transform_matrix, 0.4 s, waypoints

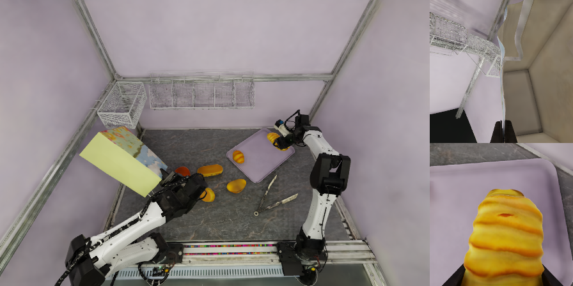R 526 -309 124, 48 31 -82, 54 -84 0, 61. L 247 273 285, 79 61 -8, -57 69 -43, 3. Camera -114 68 900, 64 -1 -77, -2 -100 0
right matrix: 0.691 0.543 0.477 0.526 0.448 -0.840 0.306 -0.309 0.567 0.002 -0.824 0.124; gripper: 0.061
left matrix: 0.208 -0.574 0.792 0.247 -0.388 0.695 0.606 0.273 -0.898 -0.433 -0.078 0.285; gripper: 0.003

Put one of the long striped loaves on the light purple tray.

right matrix: 0.661 0.575 0.482 0.563 0.454 -0.818 0.354 -0.360 0.598 -0.016 -0.801 0.095; gripper: 0.057
left matrix: 0.206 -0.574 0.793 0.247 -0.390 0.695 0.604 0.273 -0.898 -0.433 -0.080 0.284; gripper: 0.000
